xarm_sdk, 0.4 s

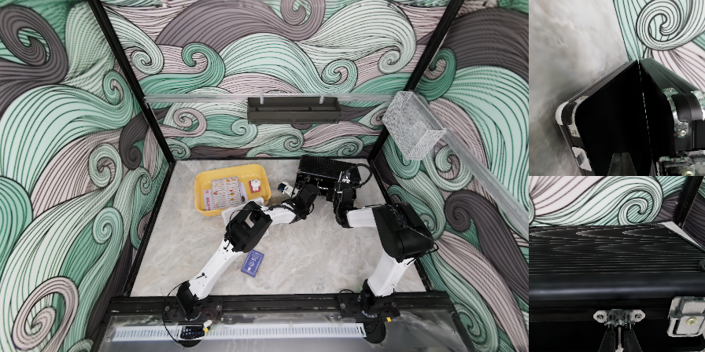R 459 -288 106, 89 -26 -39, -28 -96 0, 7. L 492 -133 73, 91 -17 -37, 31 -29 91, 0. Camera -135 60 891, 65 -1 -76, -1 -100 0
right.set_servo_cartesian([459.5, -287.5, 105.7, 179.8, -67.3, -15.8])
right.set_gripper_position(64)
left.set_servo_cartesian([492.2, -132.8, 73.0, 112.1, -12.3, 74.5])
left.set_gripper_position(0)

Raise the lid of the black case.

right.set_gripper_position(23)
left.set_servo_cartesian([529.7, -133.7, 66.5, 112.8, -13.2, 74.3])
